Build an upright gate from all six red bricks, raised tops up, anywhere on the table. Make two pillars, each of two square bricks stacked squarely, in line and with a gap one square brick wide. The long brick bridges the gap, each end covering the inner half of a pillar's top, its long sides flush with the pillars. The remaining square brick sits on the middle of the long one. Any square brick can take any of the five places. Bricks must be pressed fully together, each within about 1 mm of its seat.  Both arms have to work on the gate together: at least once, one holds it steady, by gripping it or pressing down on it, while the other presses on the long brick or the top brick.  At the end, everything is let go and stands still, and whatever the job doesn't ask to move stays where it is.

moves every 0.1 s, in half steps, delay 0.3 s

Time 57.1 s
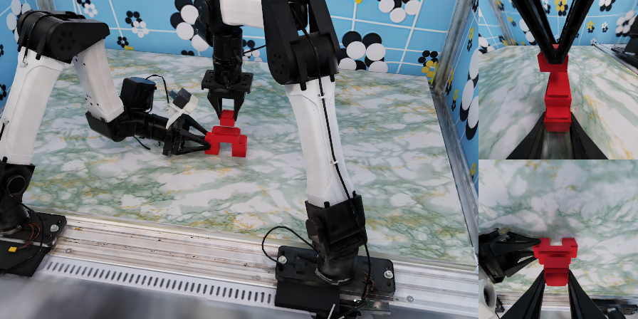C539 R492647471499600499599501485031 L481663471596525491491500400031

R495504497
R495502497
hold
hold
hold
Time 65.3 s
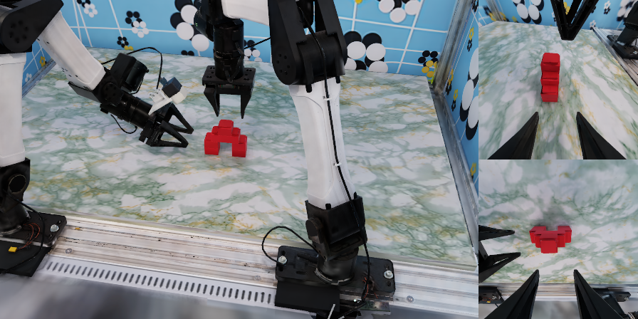C539 R493640465500600498599500485049 L469659469587547487490492401053

R500506498 L508466521515498493500
R500506498 L505476515511500496500
R500504500 L504490509506500497500
L501498506
hold
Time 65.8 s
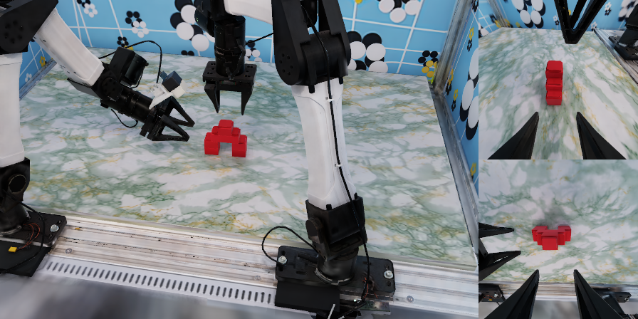C539 R494639465499600499599501485049 L470655471588546490490497401053

hold
hold
hold
L500504498
L500504498
L500504498
L500504498
L500504498
L500504498
L500504498
L500504498
L500504498
L500504498
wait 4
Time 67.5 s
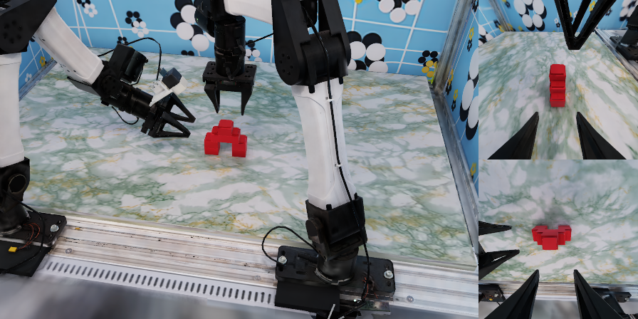C539 R493639465499600499599501485049 L470654472589545491490500400053

hold
hold
hold
hold
hold
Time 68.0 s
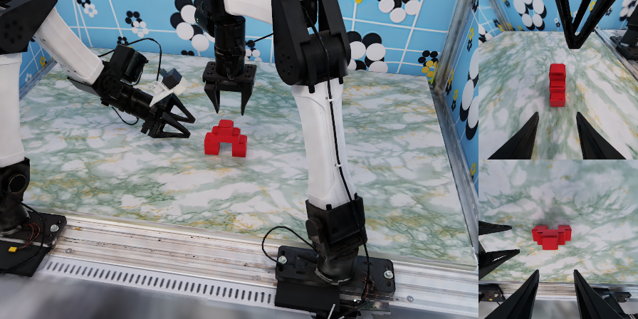C539 R493639465499600499599501485049 L470654472589545491490500400053

done
